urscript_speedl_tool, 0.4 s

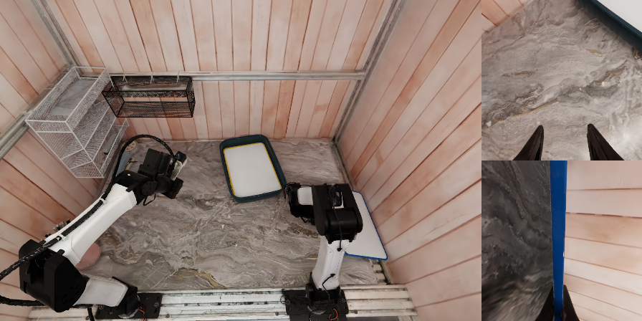R 374 838 405, 93 38 1, 38 -93 1, 6. L -245 694 466, 10 82 56, 87 20 -45, 46. Camera 881, 0 77 64, 100 0 0

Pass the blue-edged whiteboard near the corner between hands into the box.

speedl(in_tool([0.001, 0.021, -0.046, 0.03, 0.00, -0.01]), a=5) # right
rq_move(255) # right
speedl(in_tool([0.000, 0.000, 0.000, 0.00, 0.00, 0.00]), a=5) # left
rq_move(132) # left
